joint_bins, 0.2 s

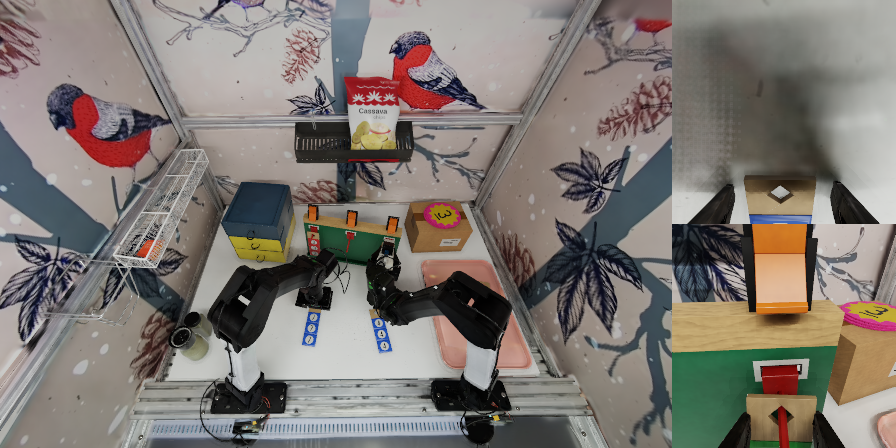R joints 48 109 44 55 64 9, 394 -107 149, 95 -29 -10, -29 -96 -1, 42. L joints -33 106 63 -46 1 -25, 264 132 13, 0 -1 -100, -14 -99 1, 60. Camera -116 61 899, 64 0 -77, -1 -100 -1

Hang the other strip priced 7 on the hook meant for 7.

128 128 128 128 128 128 97 128 128 128 128 128 128 154
